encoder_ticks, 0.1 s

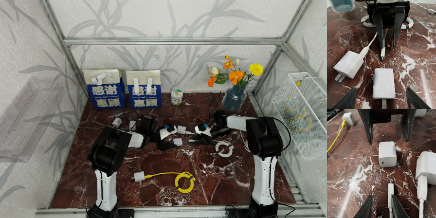R joints 9 128 80 -43 -61 -87, 361 -96 25, -14 86 -49, 99 13 -6, 28. L joints -21 114 55 14 49 37, 358 27 44, 15 -87 -47, -99 -17 0, 72. Camera -111 84 875, 63 -1 -77, 0 -100 1
2154,3501,2959,1563,1359,1059,28,1811,3345,2672,2205,2603,2470,72

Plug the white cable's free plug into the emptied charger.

2160,3493,2924,1685,1377,1132,28,1805,3394,2673,2242,2603,2477,72
